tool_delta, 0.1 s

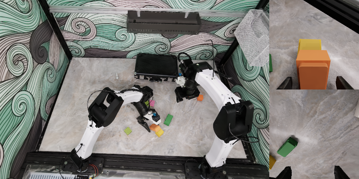R 261 737 423, 0 100 -1, 97 0 26, 60. L 97 847 308, 49 62 -61, -76 -3 -64, 59. Camera 873, -1 83 55, 100 1 0

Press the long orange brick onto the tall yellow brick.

R500500500500500500501 L508498498502500502501
